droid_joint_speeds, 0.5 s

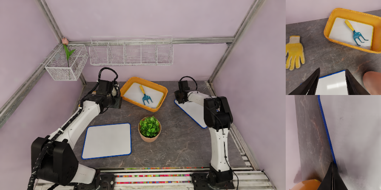R joints 8 135 96 -17 6 81, 568 -240 13, 57 -3 -82, -79 -27 -54, 0. L joints -13 88 72 -36 -1 -1, 400 219 191, 59 -13 -80, -21 -98 0, 58. Camera -45 56 793, 63 -1 -77, -1 -100 0

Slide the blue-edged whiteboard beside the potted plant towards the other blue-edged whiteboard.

[0.00, 0.00, 0.00, -0.01, -0.01, -0.01, 1.00, 0.00, 0.00, 0.00, 0.00, 0.00, 0.00, 0.37]
